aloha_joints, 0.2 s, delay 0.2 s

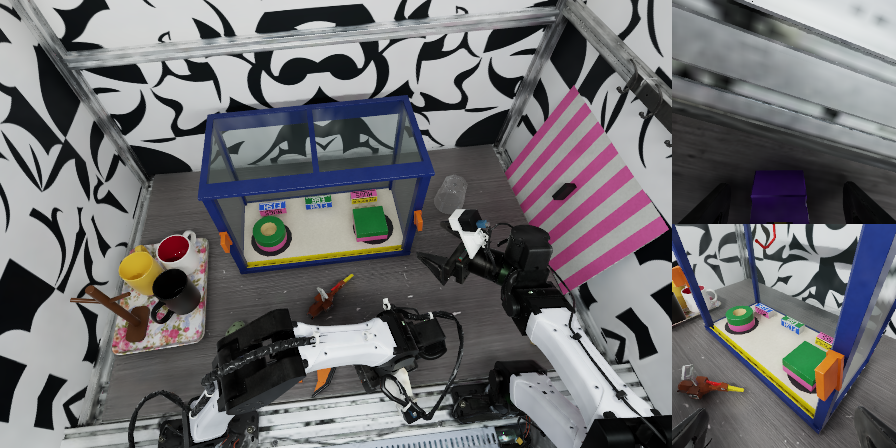R joints -3 51 26 4 -47 -16, 287 -198 220, 68 69 -25, 71 -71 -1, 95. L joints -78 120 83 -53 0 84, 83 -69 19, 0 1 -100, -32 95 1, 70. Camera -93 30 889, 56 -4 -83, -10 -99 -3
[-1.359, 2.096, 1.451, -0.924, -0.006, 1.470, 0.74, -0.059, 0.893, 0.451, 0.064, -0.813, -0.275, 1.00]

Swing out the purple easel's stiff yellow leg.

[-1.359, 2.101, 1.449, -0.903, -0.003, 1.469, 0.72, -0.059, 0.893, 0.451, 0.064, -0.813, -0.275, 1.00]
